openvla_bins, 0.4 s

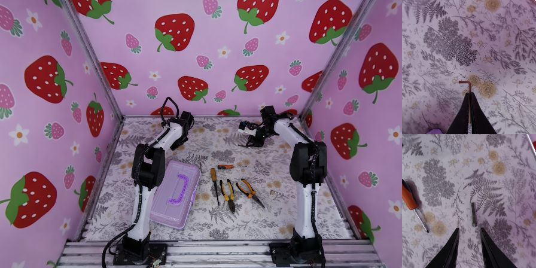R 254 43 1012, -40 41 82, 39 -73 56, 37. L -146 57 1018, -33 35 88, 74 -49 47, 4. Camera 880, -1 -64 -77

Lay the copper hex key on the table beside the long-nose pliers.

136 120 134 128 127 127 99 161 131 111 127 143 147 0
